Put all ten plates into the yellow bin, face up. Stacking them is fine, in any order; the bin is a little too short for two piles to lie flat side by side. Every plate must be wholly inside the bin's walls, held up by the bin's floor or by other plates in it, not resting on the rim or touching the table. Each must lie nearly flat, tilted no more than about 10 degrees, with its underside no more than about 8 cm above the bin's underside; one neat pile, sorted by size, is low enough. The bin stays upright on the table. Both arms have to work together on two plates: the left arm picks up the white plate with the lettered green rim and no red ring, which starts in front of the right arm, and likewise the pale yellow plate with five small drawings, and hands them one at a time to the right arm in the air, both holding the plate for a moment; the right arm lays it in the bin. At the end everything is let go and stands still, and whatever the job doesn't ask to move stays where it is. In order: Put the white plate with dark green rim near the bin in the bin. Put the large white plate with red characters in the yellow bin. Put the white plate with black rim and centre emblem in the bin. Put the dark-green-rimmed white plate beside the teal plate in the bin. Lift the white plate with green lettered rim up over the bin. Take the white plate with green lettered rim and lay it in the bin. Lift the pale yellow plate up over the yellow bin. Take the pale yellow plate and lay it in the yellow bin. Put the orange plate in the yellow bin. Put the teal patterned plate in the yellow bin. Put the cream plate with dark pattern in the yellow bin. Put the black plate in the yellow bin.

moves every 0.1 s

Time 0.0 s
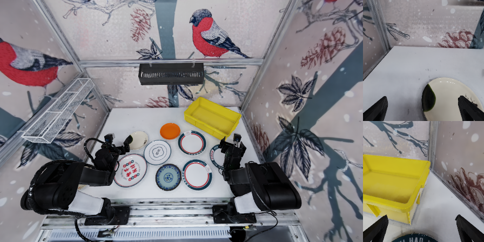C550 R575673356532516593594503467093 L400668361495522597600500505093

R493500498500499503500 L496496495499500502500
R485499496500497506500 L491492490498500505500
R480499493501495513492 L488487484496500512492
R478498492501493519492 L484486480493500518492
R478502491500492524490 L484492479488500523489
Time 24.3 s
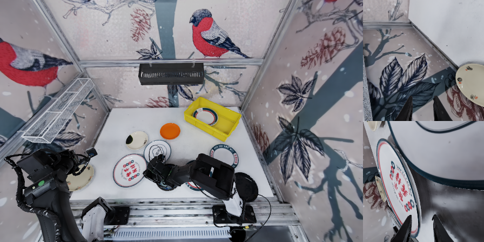C550 R442695310425560527557580481030 L370640323463560571524580445028

R487502504
R492501501
R495499500
R497499499500499501483
R499501499500499500483
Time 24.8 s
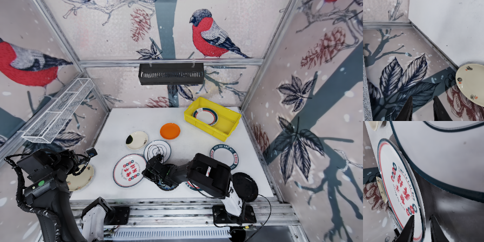C550 R440696311424560527557580482018 L370640323463560571524580445028

R499502499500499500478
R499502499500499500487
R499502499
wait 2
R499494499
R499487499500499502496
R500473499
R500460499501499503496
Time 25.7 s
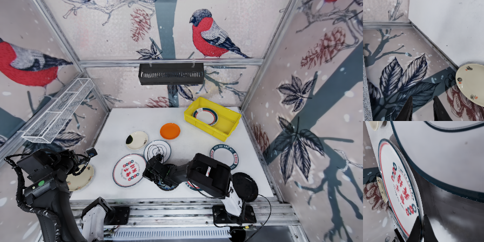C550 R441695311425560527557580481005 L370640323463560571524580445028

R500451499501499503496
R497445500502499505496
R493450502503499507496
R491457503503499508496
R491465503503499508496
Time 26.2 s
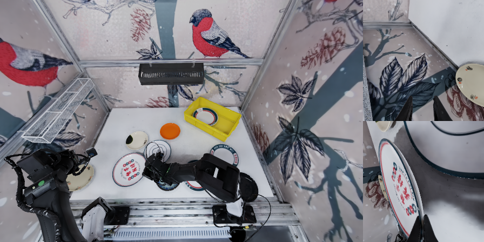C550 R442689310427563526560578480005 L370640323463560571524580445028

R492469503503499508496
R490467503503499509496
R490467504503499509496
R490468504503500509496
R491474503503500507496
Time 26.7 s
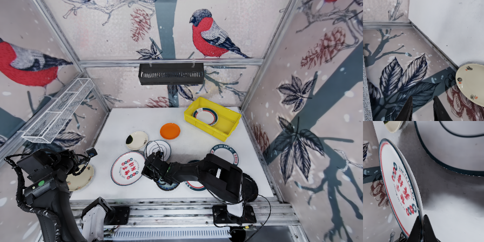C550 R441684311425560527557580482005 L370640323463560571524580445028

R494485503502500505496
R497495501
hold
R500503499
R500503499
R501503499
R501504499
R501504499
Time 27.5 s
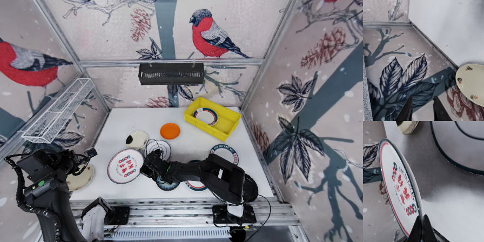C550 R440680311422556528553583483005 L370640323463560571524580445028

R501504499
R501504499
R501504499
R501504499
R501504499
R501504499
R501504499
R501504499
R501504499
R513501509
R524498518499501498496
R527496519
R532486527501504499496
R533479528503505501496
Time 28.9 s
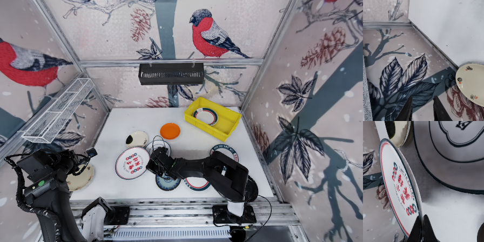C550 R448682318425559529555581479005 L370640323463560571524580445028

R534477526503505501496
R536480527502505500496
R538484527502506499496
R539486526501506499496
R539487525501505499496
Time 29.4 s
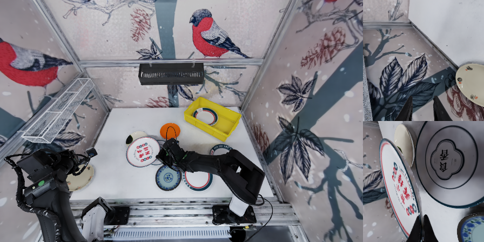C550 R461677330427557538551582474005 L370640323463560571524580445028

R538486525501505499496
R537486524501505499496
R537486523501505499496
R538486522501505499496
R538487522501505499496
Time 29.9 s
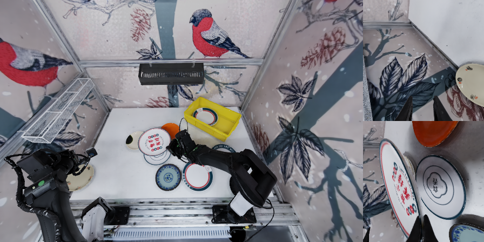C550 R474672342432557546548582469005 L370640323463560571524580445028

R538487522500505498496
R537487522500505498496
R537487522500505498496
R535482524501505500496
R534477526502505500496
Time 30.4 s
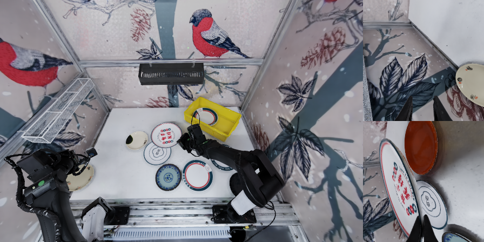C550 R490672352439560552546580461005 L370640323463560571524580445028

R532473528503504501496
R532472528504504501496
R533474527504504501496
R533478525503504500496
R533480525502504500496
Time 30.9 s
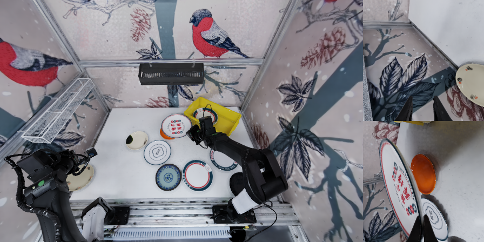C550 R503666364445558560541581459005 L370640323463560571524580445028

R533481526501504500496
R533484526501504500496
R533490527500505499496
R533495526498505499496
R533497525498505499496
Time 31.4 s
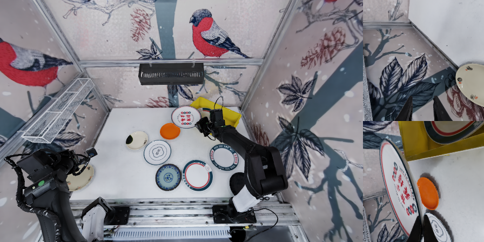C550 R517661376451556567536583456005 L370640323463560571524580445028

R534496526498504499496
R535495526499504500496
R534495527499504500496
R534496526499503500496
R533497526499502499496
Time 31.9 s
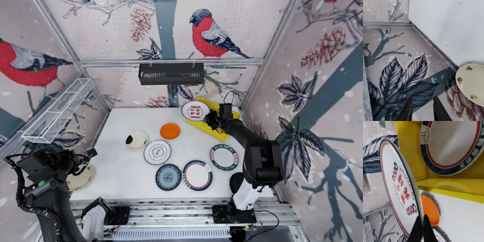C550 R531660388458557571532582453005 L370640323463560571524580445028

R533498525498501499496
R534499525
R533501524497498499496
R529503521497497499496
R521504513496497499496
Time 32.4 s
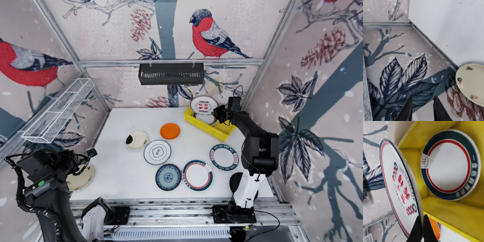C550 R545660400463557573531582451005 L370640323463560571524580445028

R515506508496496500496
R511507506496496500496
R510507506497496501496
R511507505497497500496
R508505502498497501496
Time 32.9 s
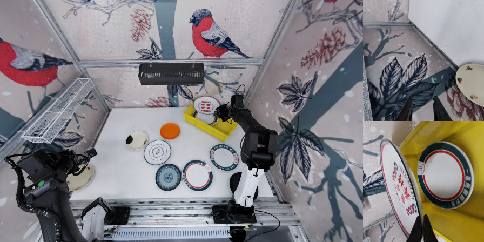C550 R550663404462560571532580450005 L370640323463560571524580445028

R505505501498497501496
R503506501499497501496
R503507501499497501496
R504508502499497501496
R504507502
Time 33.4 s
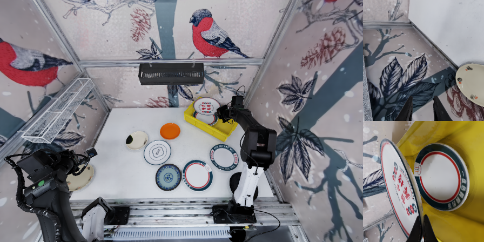C550 R551666404462561570532579448005 L370640323463560571524580445028

R503504502
R502500502
R502498502
R502497502
R501498502
R501498502
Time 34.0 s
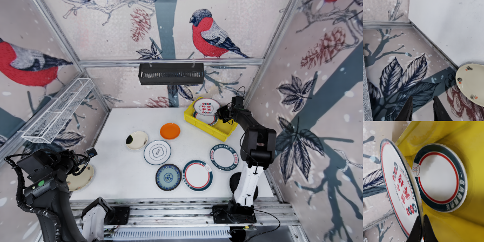C550 R552667404461561569533579449005 L370640323463560571524580445028

R501498501
hold
hold
hold
R499502499
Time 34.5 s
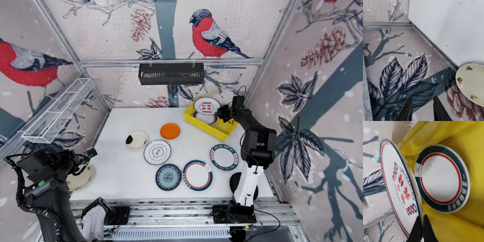C550 R552666405460560570533580450005 L370640323463560571524580445028

R500502499
R500502499
hold
hold
hold
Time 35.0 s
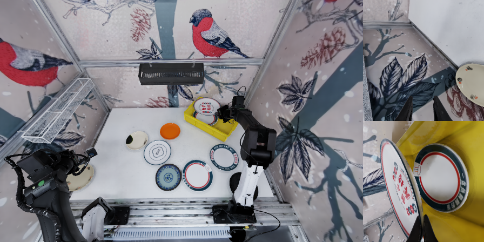C550 R552666405460560569533580450005 L370640323463560571524580445028

hold
R500509499
R499517498499501499496
R499532499
R499544498498502498496
R500549499497502498496
R502538500498502498496
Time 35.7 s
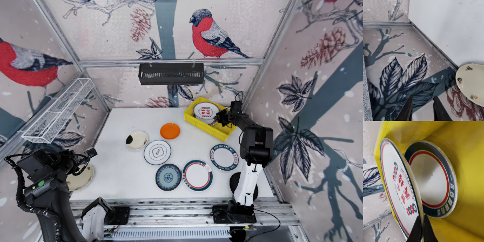C550 R552677404460563567533578447005 L370640323463560571524580445028

R502528502500502497496
R502520503502502497496
R502519502502502497496
R501521500501502498496
R501520499
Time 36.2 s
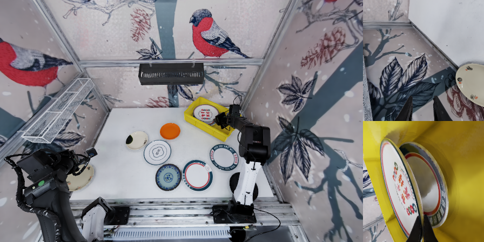C550 R553684405461562568533578447005 L370640323463560571524580445028

R501518499
R501516499
R501516499
R501518498
R501517498
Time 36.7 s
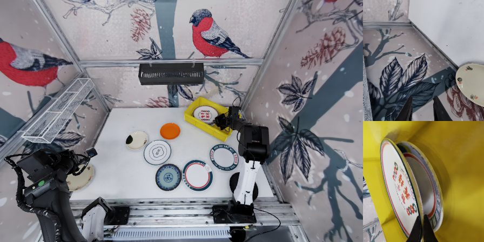C550 R553687405461562568533579448005 L370640323463560571524580445028

R501514498
R501511498
R501509498
R501509498
R501509498
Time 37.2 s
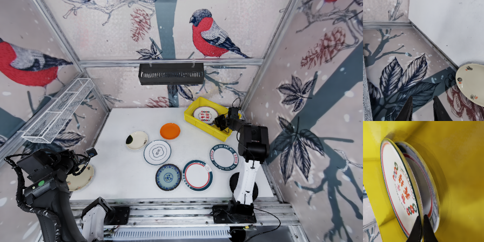C550 R553689405461562568533578448005 L370640323463560571524580445028

R501507498
R500505499
R500503499
R499501500
hold
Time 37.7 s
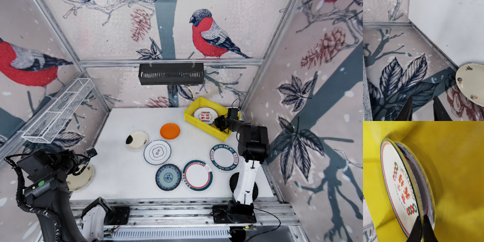C550 R553690404462562569534578447005 L370640323463560571524580445028

hold
hold
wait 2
R501501499499500500514
R501501499499500500512
R501501499499500500509
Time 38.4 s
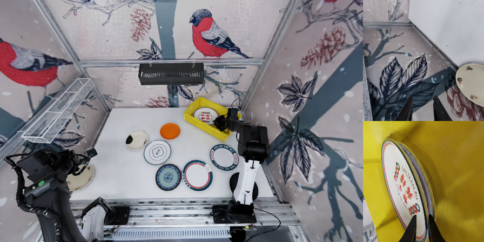C550 R553690405463562569533578447017 L370640323463560571524580445028

hold
hold
hold
R500501499494500496500
R499501499488500493500
R500499499490500493500
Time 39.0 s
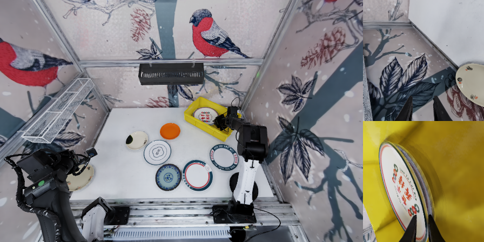C550 R553689405465567566535574443017 L370640323463560571524580445028

R500500494493499495500
R502501488495499497500
R504497487496499498500
R506491486498499498500
R507486485
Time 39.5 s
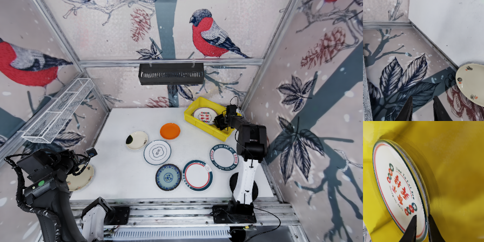C550 R553690403466571562537570439017 L370640323463560571524580445028

R505477484
R506467484
R502457485
R497452484
R491450480
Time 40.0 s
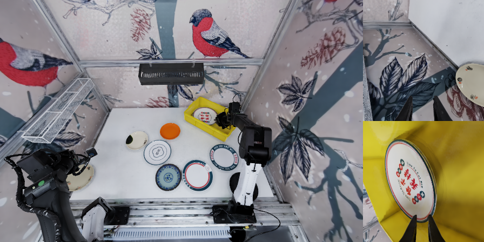C550 R554681401467571562538571440017 L370640323463560571524580445028

R487446479499498500500
R480450476500496500500
R473455473501494501500
R467471467501492502500
R464486462501491503500
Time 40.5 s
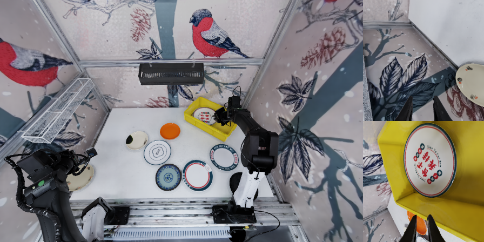C550 R545665393463569562541572445017 L370640323463560571524580445028

R463498460500490503500
R462500464502489504506
R462497468505488504506
R463495470507488504500
R463495471507488504500
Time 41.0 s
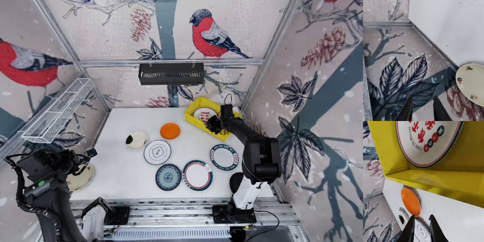C550 R532669379453568556545573449022 L370640323463560571524580445028

R463496471507488505500
R463498471507488505500
R464500471507488505500
R464500471507488505500
R464500472507488506500
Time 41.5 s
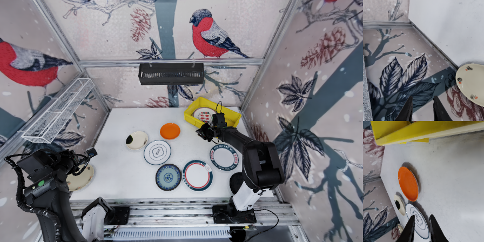C550 R518674367442564551549577459022 L370640323463560571524580445028

R464501472506488506506
R464502472506488506506
R465503472506489506500
R465503472506489507500
R465502472505489507500
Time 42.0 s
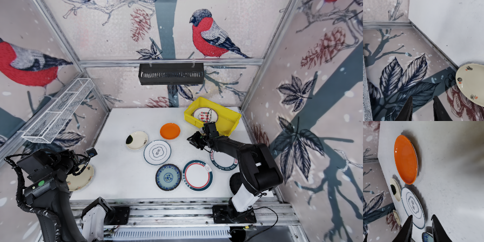C550 R505680356432560543551580469027 L370640323463560571524580445028

R466502473505489507500
R465503473505490507500
R467506472504490507500
R469508474503491506500
R477507481502493505500
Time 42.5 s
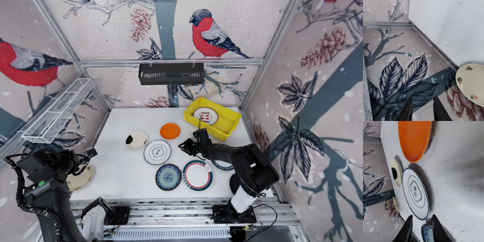C550 R492683346423553536549585479027 L370640323463560571524580445028

R482508484501496504500
R485508485500497503500
R487508484499498502500
R489508486
R495508491
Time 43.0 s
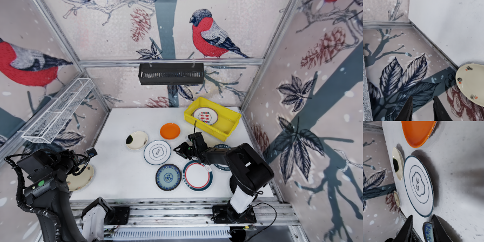C550 R485684341420550533546587483027 L370640323463560571524580445028

R497508493
R498509493
R497510491
R496510490
R496510491
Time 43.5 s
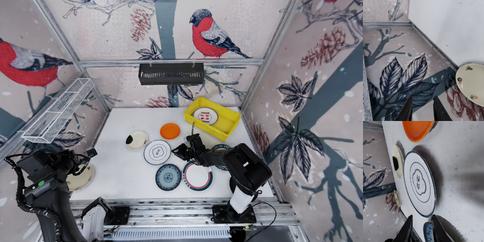C550 R482685339420549533546587483027 L370640323463560571524580445028

R498509493
R501509495
R503508496
R504508496
R504507496
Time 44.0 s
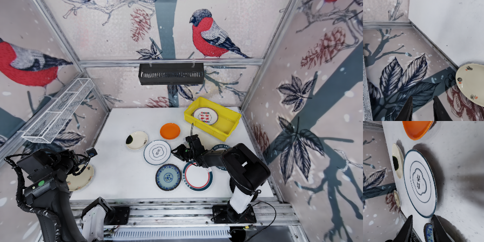C550 R481685339420549534546587483027 L370640323463560571524580445028

R504507495
R503507496
R502504498
hold
hold
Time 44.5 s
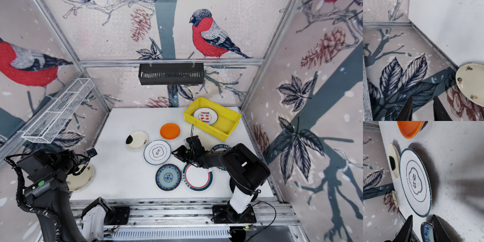C550 R482687338421551534547586481027 L370640323463560571524580445028

hold
R494508500
R488516501
R484521502
R484519505
R483507510503500503500
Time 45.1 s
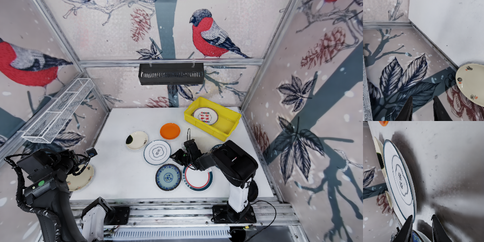C550 R479696335421553531549585479027 L370640323463560571524580445028

R480498515504501504500
R482497514503501503500
R485498511
R491498508
R495498506
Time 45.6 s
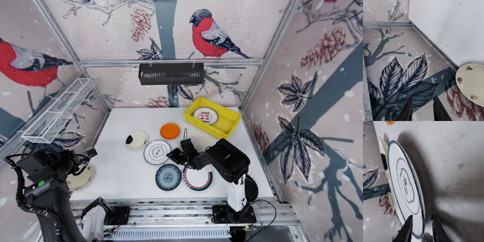C550 R474697338420550532547586481027 L370640323463560571524580445028

R498500505501501500486
R498501504501500500486
R498501503501500500479
R498498504501500501486
R498497503
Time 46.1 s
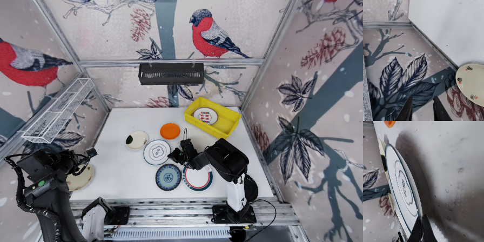C550 R473697339420550533546587481004 L370640323463560571524580445028

R499500502
hold
R499492502
R500485502501500501497
R500471501501500502497
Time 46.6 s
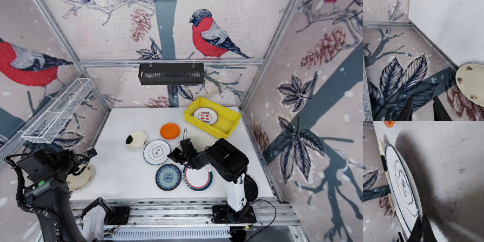C550 R473697339420551533547586480004 L370640323463560571524580445028

R500458501502500503497
R500450502503500504497
R497446504505499505497
R496456506505499505497
R496468505504499505497
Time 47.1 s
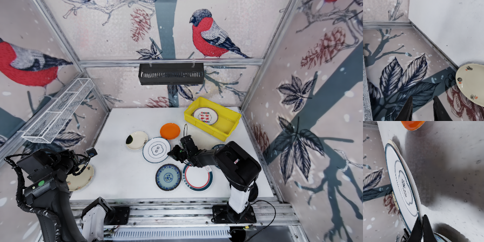C550 R474688338421551533547586480004 L370640323463560571524580445028

R497476504504499505497
R497478503504499505497
R495477504504499505497
R495476504505499505497
R495477504505499505497
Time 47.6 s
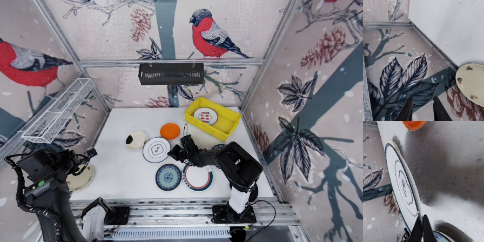C550 R474686338421551533547586480004 L370640323463560571524580445028

R496480504504499505497
R496487503503499504497
R497494502
R498498501
R499499501
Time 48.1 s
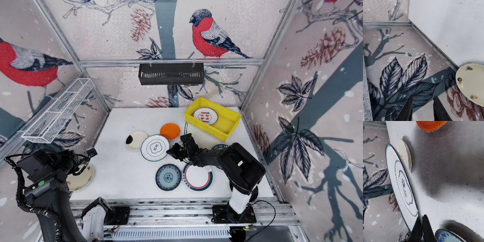C550 R473682339418547533544588483004 L370640323463560571524580445028

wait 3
R500502500
R501502500
R501503500
R500502500
R500502500
R501502500
R500502500
R501502500
R500502500
R500502500
R511497509499501499497
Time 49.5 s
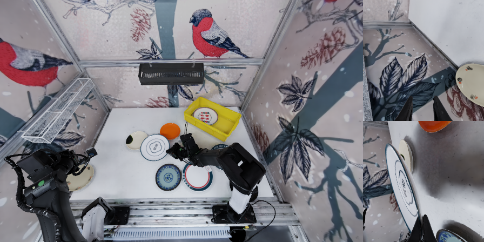C550 R473682339418546534543589483004 L370640323463560571524580445028

R522492518499502498497
R526491520499502498497
R528487520499503497497
R528483517500503498497
R529480518500503498497
